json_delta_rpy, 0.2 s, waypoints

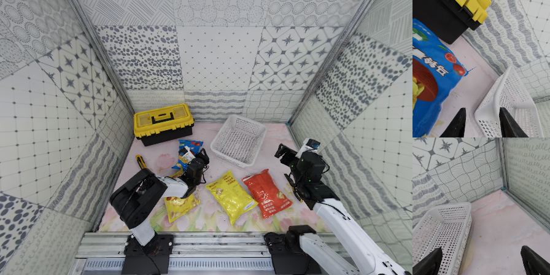R 339 -332 233, 92 -23 -32, -32 -90 -29, 93. L 398 89 124, 96 -12 -26, 12 -65 75, 42. Camera -41 61 799, 63 0 -78, 0 -100 0

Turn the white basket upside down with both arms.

{"left": {"position": {"x": -12.1, "y": -42.2, "z": -4.2}, "rotation": {"roll": -10.8, "pitch": -0.7, "yaw": 4.1}}}
